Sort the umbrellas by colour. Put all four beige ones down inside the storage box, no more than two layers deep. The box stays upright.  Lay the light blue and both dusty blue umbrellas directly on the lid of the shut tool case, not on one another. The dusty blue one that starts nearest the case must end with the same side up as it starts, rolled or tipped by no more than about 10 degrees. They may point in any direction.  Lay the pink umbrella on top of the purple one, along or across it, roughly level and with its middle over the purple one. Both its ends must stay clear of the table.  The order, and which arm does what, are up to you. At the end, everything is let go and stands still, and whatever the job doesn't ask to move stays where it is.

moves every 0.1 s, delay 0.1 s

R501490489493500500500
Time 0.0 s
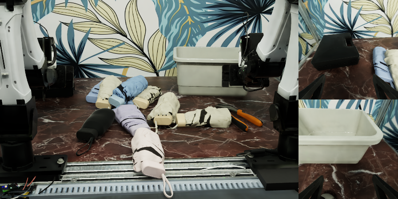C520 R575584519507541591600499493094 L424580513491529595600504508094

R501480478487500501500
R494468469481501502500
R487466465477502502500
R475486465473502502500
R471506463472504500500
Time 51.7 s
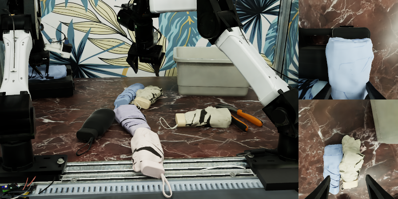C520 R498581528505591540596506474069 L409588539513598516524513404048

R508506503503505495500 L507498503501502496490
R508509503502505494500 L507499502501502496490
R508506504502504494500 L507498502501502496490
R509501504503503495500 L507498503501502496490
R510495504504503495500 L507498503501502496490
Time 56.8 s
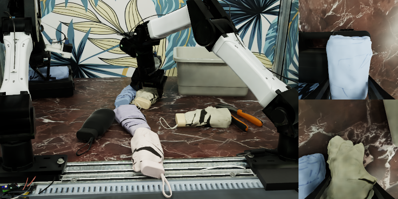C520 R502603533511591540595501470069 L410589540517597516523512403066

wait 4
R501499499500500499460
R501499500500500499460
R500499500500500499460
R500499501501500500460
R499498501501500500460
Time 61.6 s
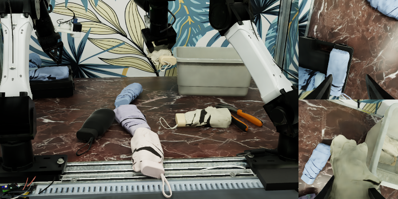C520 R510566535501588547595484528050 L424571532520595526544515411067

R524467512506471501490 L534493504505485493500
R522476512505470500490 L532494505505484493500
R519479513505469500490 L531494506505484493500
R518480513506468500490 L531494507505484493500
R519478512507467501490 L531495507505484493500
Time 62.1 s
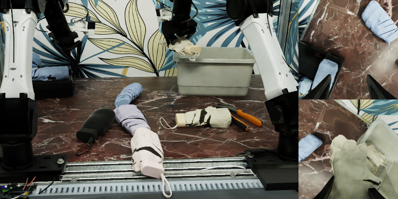C520 R525561541493589545581478554050 L438571529523593530559511420070

R519476511508467501490 L530495506506483494500
R518474512509467502490 L529495507506483494500
R517474512510467502490 L528494508507483495500
R517476511510467502490 L527494510508483495505
R517476510510467502490 L527495509508482495505
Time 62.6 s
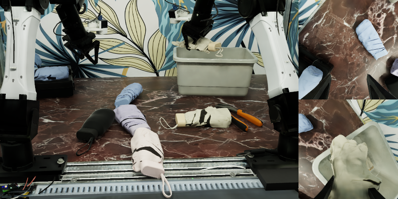C520 R539561546485589543558473577050 L452571527525590535572506431071

R517478510510467503490 L526497509508482495500
R516479511510466503490 L527498510508482495500
R515487512508466504490 L526501511509482496500
R515500512506466504490 L526503511510482496500
R506523506499471506490 L523505512510483496500
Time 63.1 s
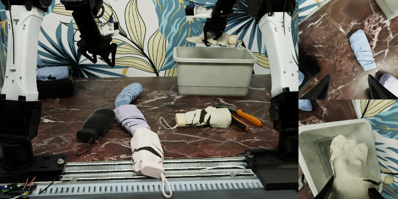C520 R554558552475587543529464589050 L465574524524588541583503445075

R498537499494476507490 L520503513510484496500
R491540497491481508490 L517502515510485496500
R486521497495486508490 L510497516510488498500
R484518497495490509490 L510499514510489498500
R484519496494493510490 L512502513509489498500
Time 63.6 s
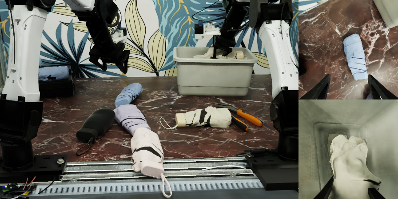C520 R560575553468591528510474596050 L473579523522586547590500457075

R484526496492495510490 L515506511509489498500
R485524496493496510490 L513503512508491499500
R486521495493497509490 L510503513508491499505
R486514496494498509490 L507504513508491499505
R486513496494498510490 L506508511507492500500
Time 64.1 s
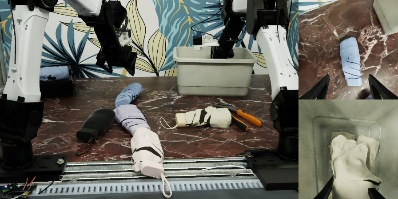C520 R559585553467592520508481598050 L479581523521583552594499465078

R486513497494498510490 L506509510506493501500
R486510496495498510490 L506506511506494501500
R487505496496498509490 L505506511505494501500
R487502496496499509490 L503509510504495501500
R487501496496499509490 L502511510504495502500
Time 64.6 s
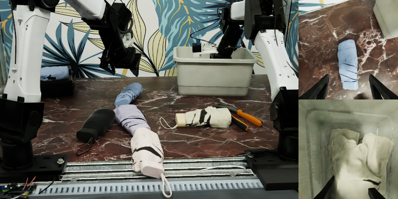C520 R559592553466593515507486599050 L481581523519581556595498470079

R487503496496499509490 L502512509503495502500
R487504495495499509490 L503513509503495502500
R487501495496499509490 L502511508503496502500
R487500495496499509490 L501510509503497502500
R488500494497499509490 L500509509503497503500
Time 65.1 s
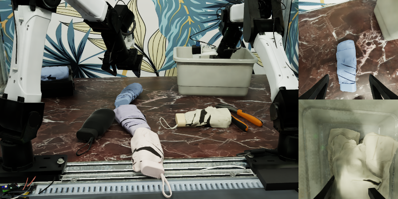C520 R558594553466593514507488599050 L483582523519580557596497472079

R488499494497499509490 L499508509503498503500
R488500494497499509490 L499508509503498503500
R488500494497499509490 L500508508503498503500
R489500494497499508490 L500507507502498503500
R491500494497499506490 L500504505
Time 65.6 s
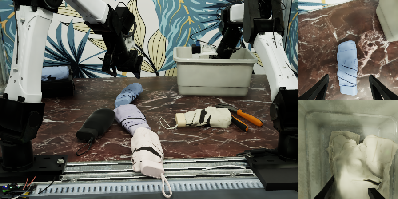C520 R557594553463592513507489599050 L482584525517580558596499474079

R494500496498500505490 L499500503
R496501497498500503490 L500497503
R498501498 L500497501
L501498501
L501498500
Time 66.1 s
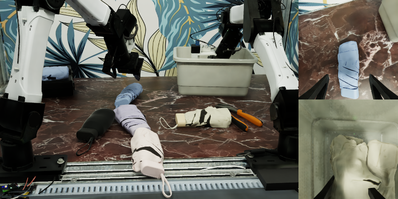C520 R555594552458590511507491599050 L482585525514579559597501475079

R501498501 L501498500
R501498501 L501498500
R501498501 L501498500
R501498501 L501498500
R501498501 L501498500
R501498502 L501498500
R501498501 L501498500
R501498502
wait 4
